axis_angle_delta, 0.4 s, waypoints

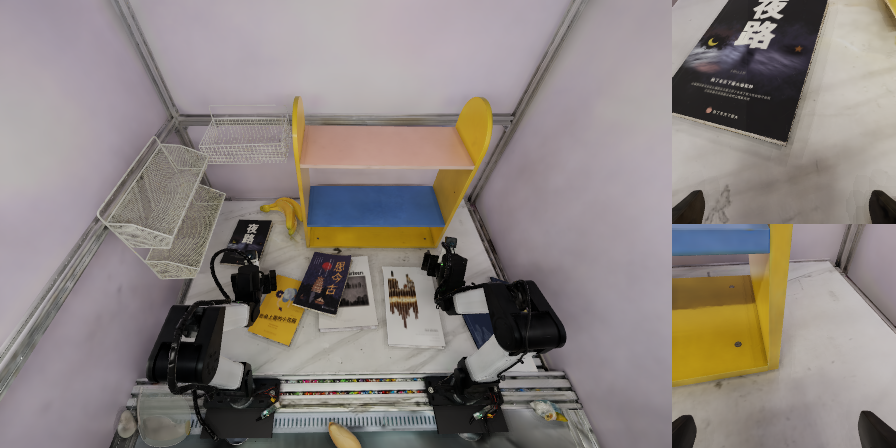R 396 -326 78, 89 -25 -39, -24 -97 8, 87. L 347 318 47, 80 18 -58, 15 -98 -10, 90. Camera -117 50 893, 63 -1 -78, -1 -100 0

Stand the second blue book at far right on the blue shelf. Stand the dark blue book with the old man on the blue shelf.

right position: -7.7 -4.5 -2.1; rotation: -0.44 0.87 -0.23 31.8; gripper: 7.5
left position: -3.4 -5.0 0.0; rotation: -0.58 0.71 -0.39 33.3; gripper: 8.1
